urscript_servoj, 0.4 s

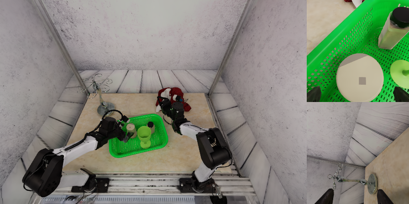R joints 22 94 50 40 -12 74, 452 -98 239, 84 53 -7, 8 -25 -96, 61. L joints -24 75 34 -1 14 11, 308 123 106, 57 -51 -64, -67 -74 0, 95. Camera -139 -59 888, 67 1 -75, 0 -100 -1
servoj([0.3798, 1.6447, 0.8699, 0.6908, -0.2117, 1.2977]) # right
rq_move(93) # right
servoj([-0.4260, 1.3053, 0.5976, -0.0186, 0.2433, 0.1950]) # left
rq_move(3) # left

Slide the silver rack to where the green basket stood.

rq_move(94) # right
servoj([-0.3484, 1.0573, 0.8188, -0.4568, 0.2326, 0.2038]) # left
rq_move(19) # left
